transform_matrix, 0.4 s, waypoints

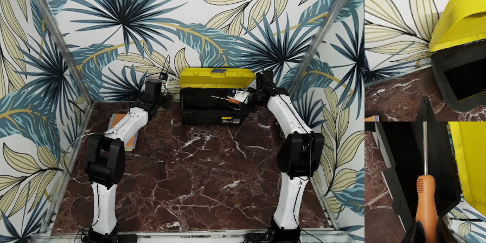R 560 -253 192, 58 23 -78, 80 -30 51, 27. L 581 106 219, 82 -29 -49, -33 -94 0, 0. Camera -116 48 897, 62 -2 -78, -1 -100 1
right matrix: 0.117 0.803 0.584 0.560 0.925 -0.302 0.230 -0.253 0.361 0.514 -0.778 0.192; gripper: 0.027
left matrix: 0.462 -0.334 0.822 0.581 -0.165 -0.943 -0.290 0.106 0.871 -0.001 -0.490 0.219; gripper: 0.000

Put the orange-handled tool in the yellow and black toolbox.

right matrix: -0.179 0.778 0.602 0.588 0.949 -0.025 0.315 -0.224 0.261 0.628 -0.733 0.207; gripper: 0.000
left matrix: 0.464 -0.333 0.821 0.581 -0.162 -0.943 -0.291 0.105 0.871 0.001 -0.491 0.219
